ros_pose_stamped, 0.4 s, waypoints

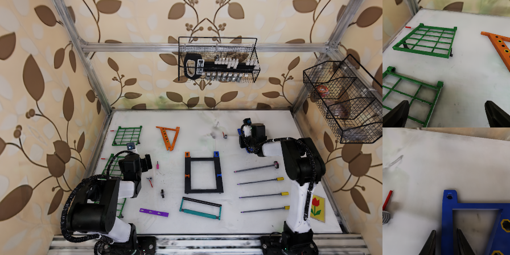R 521 -218 18, 75 17 -64, 21 -98 -1, 24. L 362 329 67, 83 20 -52, 22 -97 -1, 93. Camera -130 63 898, 63 0 -77, 0 -100 0
right_pose: {position: {x: 0.5214, y: -0.2177, z: 0.0182}, orientation: {x: -0.902, y: -0.092, z: -0.419, w: 0.049}}
right_gripper: {position: 0.0245}
left_pose: {position: {x: 0.3622, y: 0.3291, z: 0.0665}, orientation: {x: -0.866, y: -0.096, z: -0.486, w: 0.059}}
left_gripper: {position: 0.0932}

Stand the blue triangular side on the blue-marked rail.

right_pose: {position: {x: 0.5191, y: -0.2197, z: 0.0159}, orientation: {x: -0.902, y: -0.094, z: -0.418, w: 0.045}}
right_gripper: {position: 0.0000}
left_pose: {position: {x: 0.3622, y: 0.3291, z: 0.0666}, orientation: {x: -0.866, y: -0.096, z: -0.487, w: 0.059}}
